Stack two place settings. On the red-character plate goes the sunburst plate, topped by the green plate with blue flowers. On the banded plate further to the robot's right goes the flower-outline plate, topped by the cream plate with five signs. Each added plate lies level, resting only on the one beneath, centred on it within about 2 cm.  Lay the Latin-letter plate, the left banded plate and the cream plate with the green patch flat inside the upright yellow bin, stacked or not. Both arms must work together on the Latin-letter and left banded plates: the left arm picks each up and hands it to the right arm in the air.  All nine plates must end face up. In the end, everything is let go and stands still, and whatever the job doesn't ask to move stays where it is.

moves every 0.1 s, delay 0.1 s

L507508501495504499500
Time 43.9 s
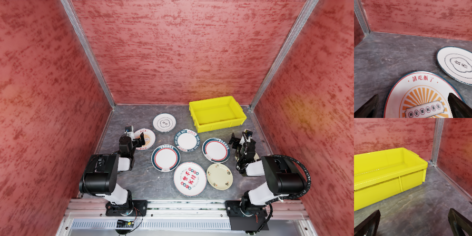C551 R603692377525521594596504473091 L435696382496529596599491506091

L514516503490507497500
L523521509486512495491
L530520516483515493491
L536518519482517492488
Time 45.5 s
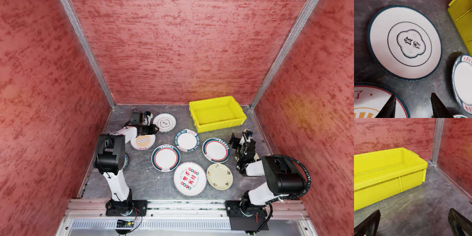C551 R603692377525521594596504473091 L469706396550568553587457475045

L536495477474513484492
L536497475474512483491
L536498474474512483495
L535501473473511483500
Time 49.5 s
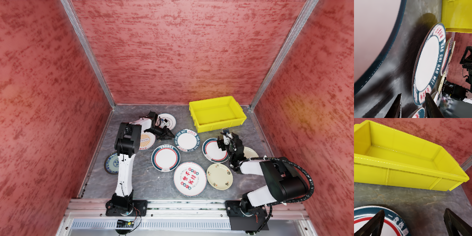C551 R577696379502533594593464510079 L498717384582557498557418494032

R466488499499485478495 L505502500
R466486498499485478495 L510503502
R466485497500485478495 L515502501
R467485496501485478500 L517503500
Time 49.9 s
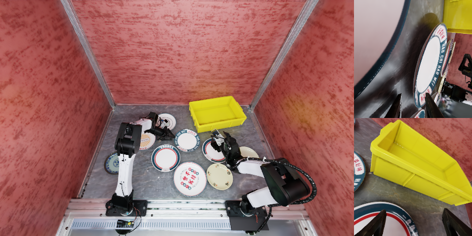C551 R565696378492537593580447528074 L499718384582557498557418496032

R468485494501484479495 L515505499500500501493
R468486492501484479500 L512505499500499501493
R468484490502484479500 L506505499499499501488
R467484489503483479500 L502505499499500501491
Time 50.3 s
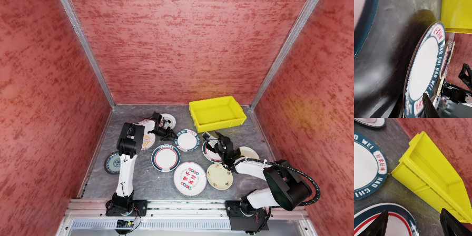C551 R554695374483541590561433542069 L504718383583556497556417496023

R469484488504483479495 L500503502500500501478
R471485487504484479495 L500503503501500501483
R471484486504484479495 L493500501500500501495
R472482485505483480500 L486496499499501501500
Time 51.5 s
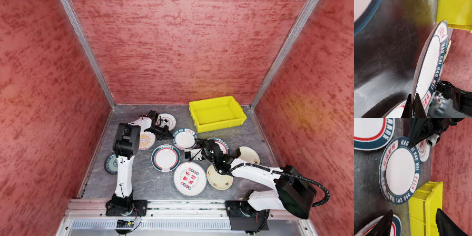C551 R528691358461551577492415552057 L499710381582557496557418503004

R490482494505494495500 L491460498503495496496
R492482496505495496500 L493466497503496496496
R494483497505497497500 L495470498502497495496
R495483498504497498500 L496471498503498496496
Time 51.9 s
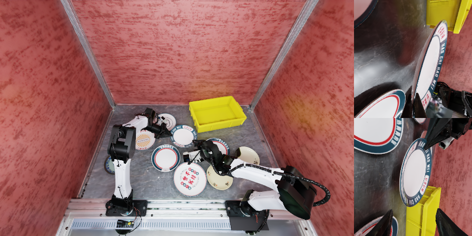C551 R526691355459552575484415550057 L496703380582557500557418505004

R495484498504498498500 L496471498504498496496
R496483498504498498500 L496471496504498496496
R495483497504497498500 L495471495504498496496
R496484498504498498500 L496472497504498496496
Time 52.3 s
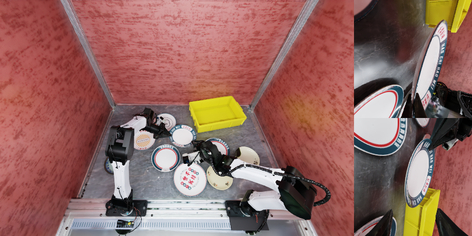C551 R525691354458553574479415549057 L494701378582557502556418507004

R497484500504499499500 L497474500504499496496
R498484501504499500500 L499477501504500496496
R498484502504500500500 L500478501504500496496
R498484502504500501500 L500478501504500496496
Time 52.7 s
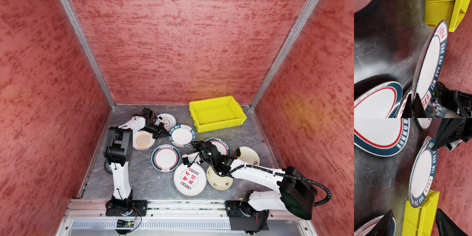C551 R525691353458554573476416548056 L493700378582557503556418508004

R498484502503501501500 L500478501504500496496
R498486502503501501500 L500479501504500496496
R499491502 L500480501504500496496
R501498501 L501485501503501497496
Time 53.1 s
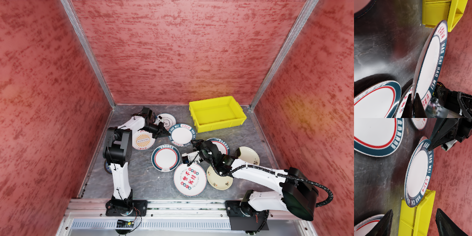C551 R524687353458551575477414546056 L493697378583556504555417507004

R501502500 L501492501
L501498501
L501499502
L501500503
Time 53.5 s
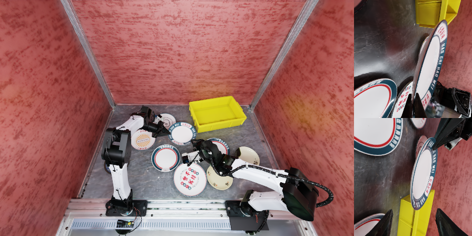C551 R524687354458551575477414546056 L493694378584554504553416506004

L501501502
L500502501
L500503500
L500503500
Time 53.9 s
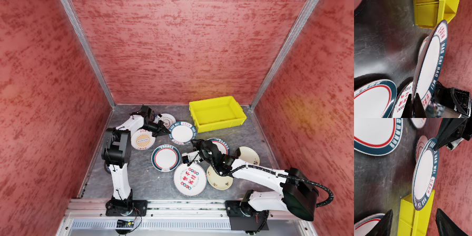C551 R524687354458551575477414546056 L494693378584553505553415505004

L500503500
L500503500
L500503500
R495500504500499501500 L500503500
R490500507 L500503500
R486504513 L500503500
R483507517 L500503500
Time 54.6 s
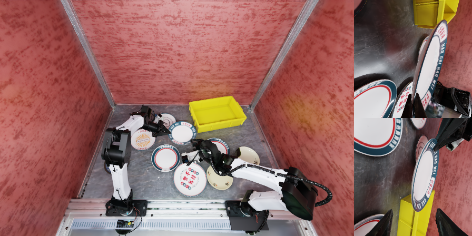C551 R523687354459551575477414546056 L494693378584553505553415504004

R485510518 L500503500
R487511518 L500503500
R490510516500499502500 L500503500
R493509515 L500503500
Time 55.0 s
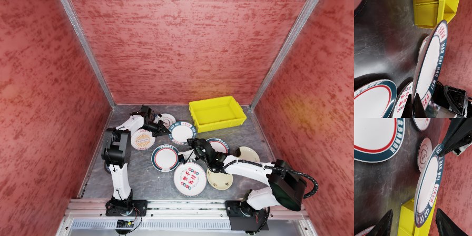C551 R519692358459553574475415547056 L494693378584553505553415504004

R497506511500500501490 L500502500
R499504507500500501490
R499501505500500501484
R498499506500499502489
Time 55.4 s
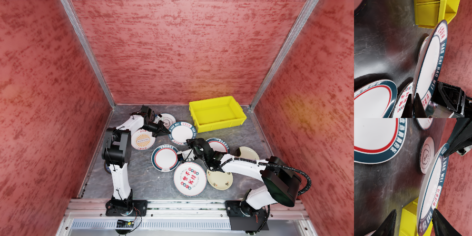C551 R518694360459554574475416547044 L494694378584554504553416505004

R498499506500499502484
R498499505500499502489
R499500505500500502494
R499501505
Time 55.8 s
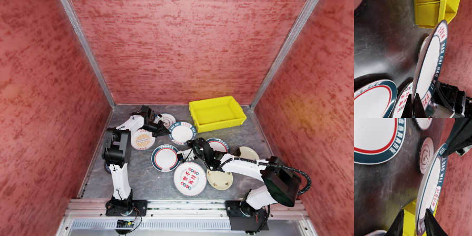C551 R518694360459554574475416547026 L494694378584553504553416505004

R499501505
R499501505
R499501504500500501489
R499500503500500501489
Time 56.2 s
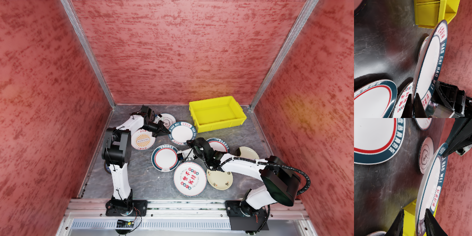C551 R518694360459553574475415547023 L494694378584553504553416505004

R499499501500499501494
hold
hold
hold
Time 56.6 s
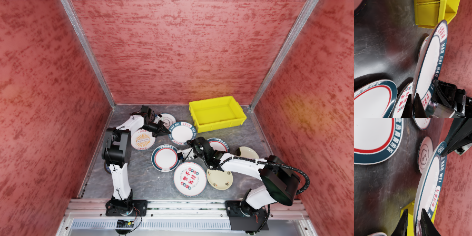C551 R518694361458553574476415547015 L494694378584553504553416505004

R501500500500500499484
R501500500500500499484
R501500500500500499495
R501501499500500499495
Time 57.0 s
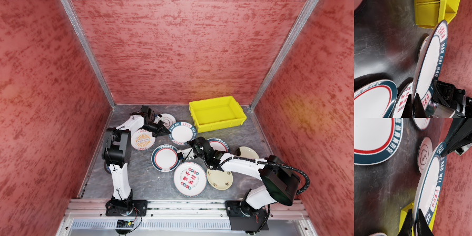C551 R518694361458553574477415547005 L494694378584554504553416505004

R501501499500500499495
R500500499
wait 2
R500500499
L499500500500499500518
L499500499500500500518
L499500499499500500514
R498496501 L498500497
R498496502 L495498496
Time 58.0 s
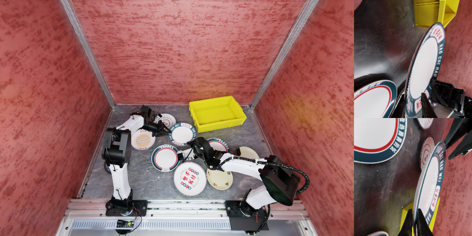C551 R518695361459554573474416548005 L494694378585553504553415505021

R499496502 L492496495
R499496502 L486493495
R498495502 L481489495498501500500
R504494499500502501496 L476486497500501501500
R511492497499505499496 L474484498
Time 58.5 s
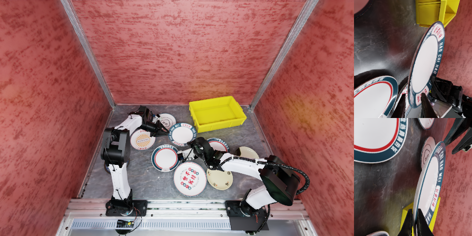C551 R518695361459555573474416548005 L490692378585553504553415506021

R516485506497509498496 L472494494502501502500
R520475518497513498496 L471502490502500503500
R522466529498516501496 L473510487502500504500
R527466534499518501496 L475515484503500504500
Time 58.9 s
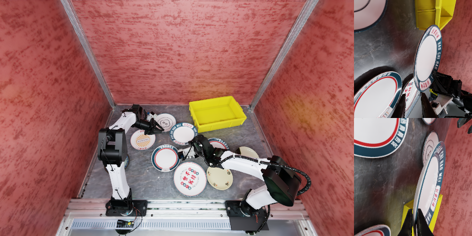C551 R520692363464558573474419552005 L481690379584553507553415504021

R530474532498519500496 L477515483504500504500
R524488519497514499496 L484508487505501504500
R525495521496514498496 L483506487506501505500
R528499524496516498496 L482508484505501505500
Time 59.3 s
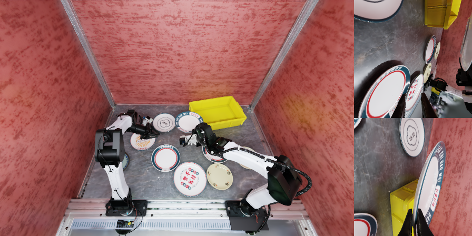C551 R526680373473556578485418554005 L476695375584553508553415504021

R530497530496518499496 L479512479503500505500
R534497533498519500496 L477515477502499506506
R536499533498520500496 L477517475503500506506
R535504530498519500496 L479515476503500506500
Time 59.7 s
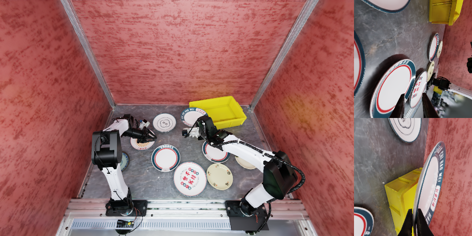C551 R533678383484559579493419559005 L470699370584554510553416505025

R537507529497519499496 L480515475503501506500
R539509528497519499496 L481515474503501506500
R539508527497519499496 L483515473502501506500
R541508526497519499496 L484515472502501506500
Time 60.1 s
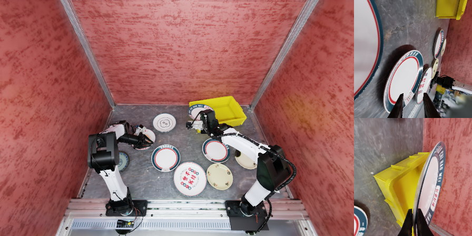C551 R543680392497561579503421561005 L465703363583554511554416505026

R543509524497520499496 L485515471501501506500
R542510523497519499496 L486514471501501505500
R540510519498518499496 L488512474501501505500
R535510515498515499496 L491510478500502505500
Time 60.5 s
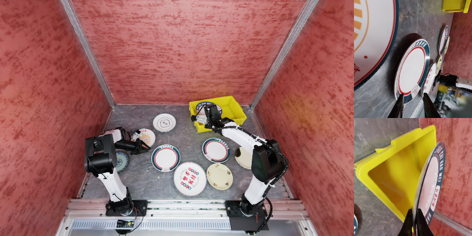C551 R554682401510563577513422562005 L462707356583555513554416506026

R530508511498513499496 L493507482500502505500
R525506509499511499496 L494506484500502504500
R522505508499510499496 L494506484499501504500
R520505505499509498496 L495506485499501504500
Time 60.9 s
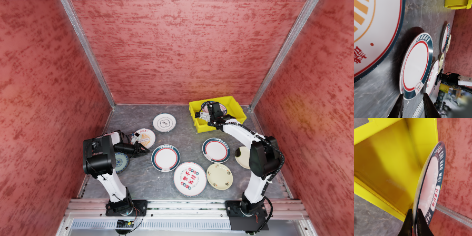C551 R561683405517564575520423561005 L460709353583555513555416505027

R519505504499508498496 L495505486499502504500
R518506503499508498496 L496504487499502504500
R518506503499508498496 L495504487499502504500
R518506503498508498496 L496505485498502504500
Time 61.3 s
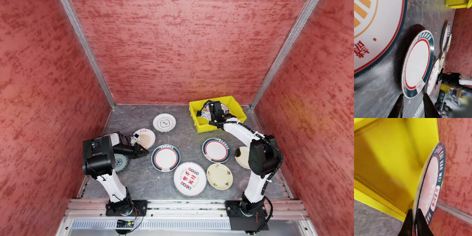C551 R564684407519565574522424561005 L460709351583555514555416504027

R517505502498508498496 L496505486498502504500
R515504501499507498496 L497504487497502504500
R512504499499506497496 L497503488497502504500
R511504499499505497496 L497503489497501504500
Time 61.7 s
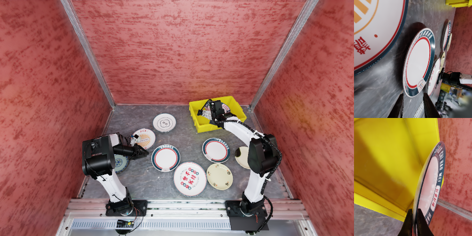C551 R566684408522565573524424561005 L459710351583555514555416504027

R510504499499505497496 L497503489497501504500
R510504499499504498496 L497503489497501504500
R509503499499504498496 L497502490497501503500
R506502499500503499496 L498501493498501502500
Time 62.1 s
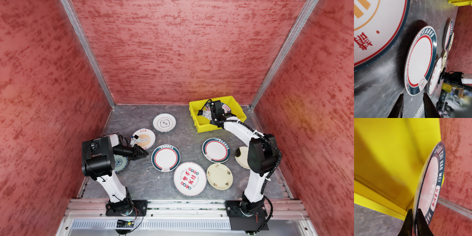C551 R568685408524565572524424561005 L459710349581556513556418504027

R504501499 L500501495
L501500497
hold
hold
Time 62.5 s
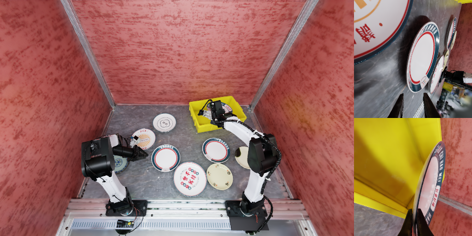C551 R569685408526565571525424560005 L458711348581558512558419505027

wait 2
R499509499495499502496
R498517498491499503496
R497525501487499505496
R495529504484498507496
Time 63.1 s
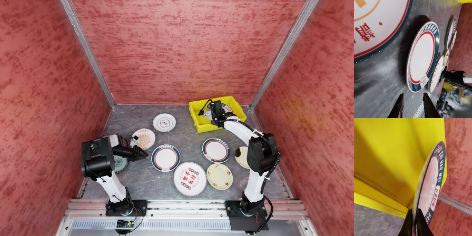C551 R570687408527567569526426562005 L458711348581558512558419505027

R493529507484498508496
R493527509485498508496
R493524510488498507496
R492522510491498506496
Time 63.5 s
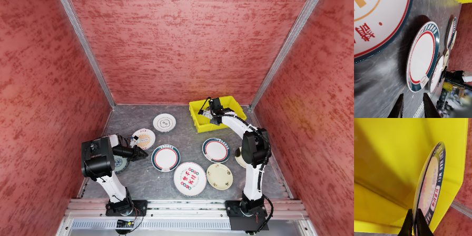C551 R570695412524577560530436570005 L458711348581558512558419505027

R492519510494498504496
R492516511497498503496
R493514509497498503496
R494514506497498503496
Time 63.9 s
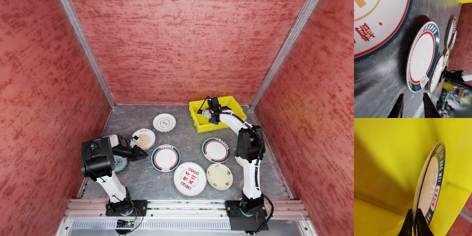C551 R569701416523580556531439573005 L458711348581558512558419505027

R494510502497498503496 L504509505501499500500
R494507498496498503496 L509517509502499500500
R494503497497498503496 L512521508
R494502498497498503496 L512522507500499499500
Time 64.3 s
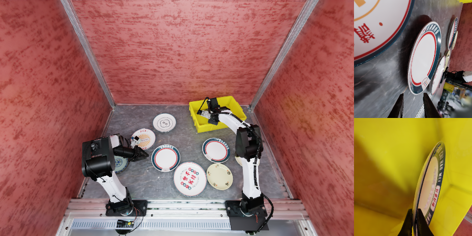C551 R569704417523580555532441574005 L460713348580559512559419504027

R494503497497498503496 L507516505
R495503497497498503496 L503511504
R495508493492497504514 L502506504
R495512489487497505506 L502504503
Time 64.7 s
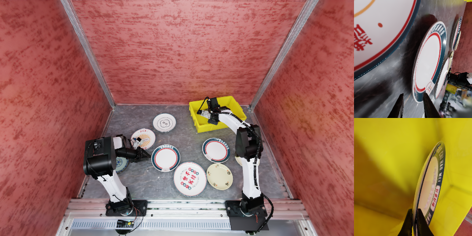C551 R569704417522581554532442575005 L462716348580559512559420504027

R497513489485497505507 L502504502
R499516487484497504500 L502504502
R500517486484498504506 L502504502
R500516486485498503500 L502504501
